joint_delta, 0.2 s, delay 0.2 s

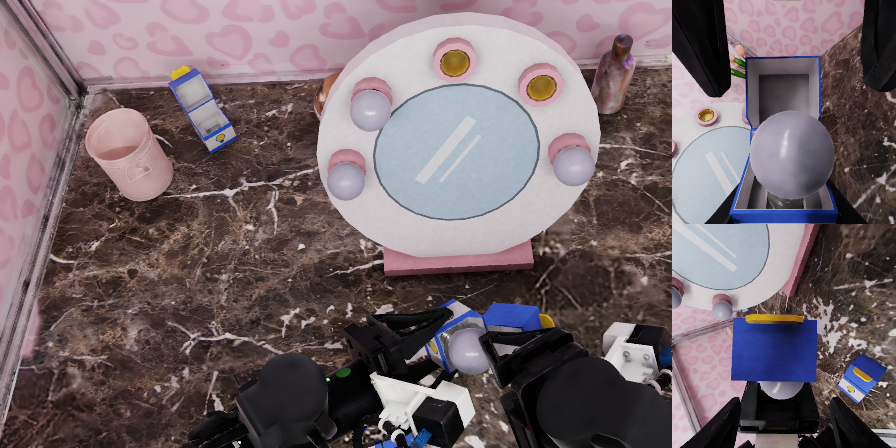R joints 62 59 52 -34 17 111, 192 -52 220, 59 51 -63, -56 -31 -77, 66. L joints -50 74 22 45 2 53, 238 -2 177, 58 -80 -15, -57 -27 -77, 46. Camera 4 1 856, 47 15 -87, 7 -99 -13

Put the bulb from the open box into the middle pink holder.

R492500446595500487501 L500503499507498496498
